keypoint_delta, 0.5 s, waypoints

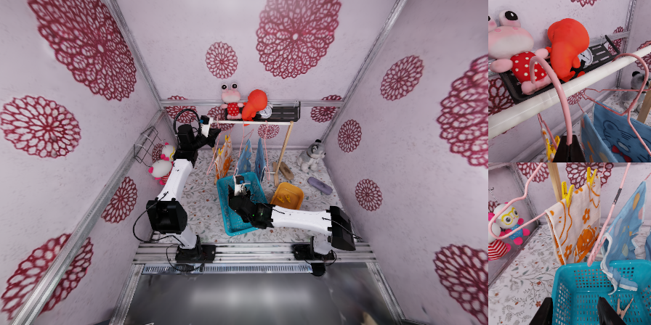R -52 622 355, -38 28 88, 92 19 33, 39. L -132 475 602, 66 6 75, 74 6 -67, 3. Camera 891, 0 77 63, 100 0 0

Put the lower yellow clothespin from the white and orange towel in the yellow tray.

R446436512503422512506445514 L482430442498490503505489497
